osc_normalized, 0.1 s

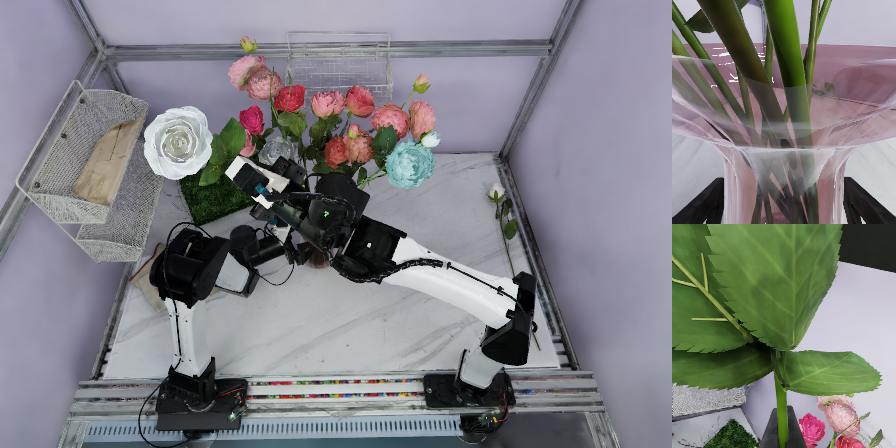R 241 139 534, 61 76 22, 60 -63 50, 1. L 370 51 133, 42 -91 -1, -91 -42 1, 77. Camera -194 -6 994, 56 0 -83, -2 -100 -1

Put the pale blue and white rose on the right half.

[0.003, 0.001, -0.014, -0.007, 0.001, 0.000, 1.00, 0.000, 0.000, 0.000, 0.000, 0.000, 0.000, -0.48]
